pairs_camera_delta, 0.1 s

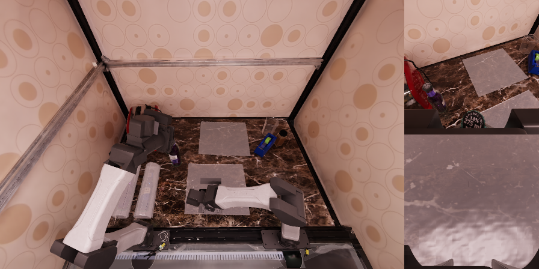R 41 361 819, 5 29 96, 100 0 -5, 55. L -131 30 691, 35 -28 90, 91 31 -26, 27. Camera 876, 0 -64 -77

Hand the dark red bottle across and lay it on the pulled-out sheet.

R: position x=-11 y=+1 z=-27 rotation rx=-2.1 ry=-4.5 rz=+1.8 grip=+1 | L: position x=+1 y=-1 z=+2 rotation rx=+0.1 ry=-0.1 rz=+0.1 grip=-27
